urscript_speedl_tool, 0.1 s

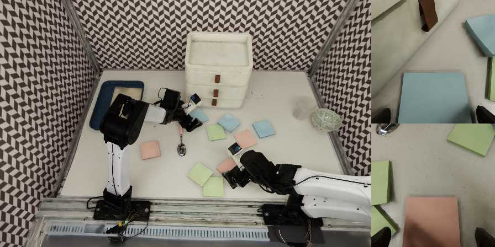R 165 818 354, -42 74 53, 78 0 62, 94. L 21 844 617, 67 65 37, 50 -3 -86, 94. Camera 859, -2 82 57, 100 2 0

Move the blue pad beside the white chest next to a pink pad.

speedl(in_tool([0.000, 0.000, 0.000, 0.00, 0.00, 0.00]), a=5) # right
rq_move(0) # right
speedl(in_tool([-0.010, -0.001, 0.020, -0.01, 0.04, 0.05]), a=5) # left
rq_move(0) # left
